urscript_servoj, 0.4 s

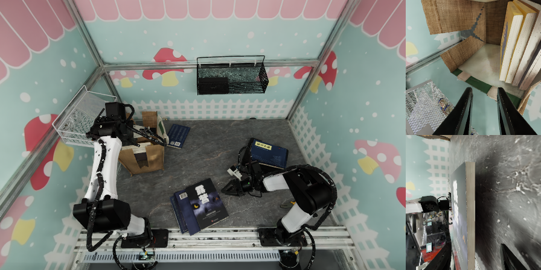R joints 21 97 28 10 -63 27, 196 -67 48, -12 91 -40, 16 -38 -91, 55. L joints 8 85 96 -63 -3 90, 368 367 298, 59 15 -80, -79 -13 -60, 27. Camera -129 47 890, 64 0 -77, -1 -100 0
servoj([0.3736, 1.6867, 0.4832, 0.1763, -1.1001, 0.4758]) # right
rq_move(105) # right
servoj([0.1319, 1.4794, 1.6754, -1.1042, -0.0515, 1.5695]) # left
rq_move(182) # left

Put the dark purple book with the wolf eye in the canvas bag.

servoj([0.3753, 1.6870, 0.4767, 0.1651, -1.1045, 0.4762]) # right
rq_move(108) # right
rq_move(180) # left
